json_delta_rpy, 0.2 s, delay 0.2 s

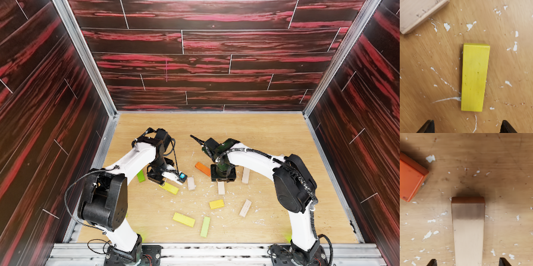R 283 -37 51, -1 0 -100, 0 -100 0, 49. L 281 209 78, -1 -9 -100, -91 42 -3, 53. Camera -109 62 881, 62 0 -78, 0 -100 0

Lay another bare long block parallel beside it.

{"right": {"position": {"x": 11.2, "y": -25.5, "z": 1.7}, "rotation": {"roll": 0.2, "pitch": -0.2, "yaw": -3.3}, "grip": 0.55}, "left": {"position": {"x": 0.4, "y": -0.4, "z": -0.3}, "rotation": {"roll": 0.1, "pitch": -0.1, "yaw": 0.1}, "grip": 0.58}}
